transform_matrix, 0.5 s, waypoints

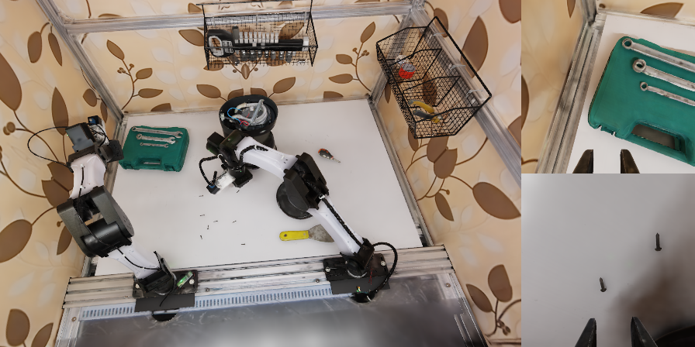R 325 58 49, 3 3 -100, 84 54 5, 26. L 424 474 173, 69 13 -71, 18 -98 -1, 19. Camera -190 -1 956, 52 -2 -86, -8 -100 -2
right matrix: -0.545 0.838 0.034 0.325 0.838 0.544 0.031 0.058 0.007 0.045 -0.999 0.049; gripper: 0.026
left matrix: 0.703 0.181 0.687 0.424 0.122 -0.983 0.134 0.474 0.700 -0.010 -0.714 0.173; gripper: 0.019

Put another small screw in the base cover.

right matrix: -0.555 0.832 0.002 0.319 0.832 0.555 0.004 0.062 0.003 0.004 -1.000 0.018
left matrix: 0.704 0.180 0.687 0.424 0.121 -0.984 0.133 0.474 0.700 -0.011 -0.714 0.173
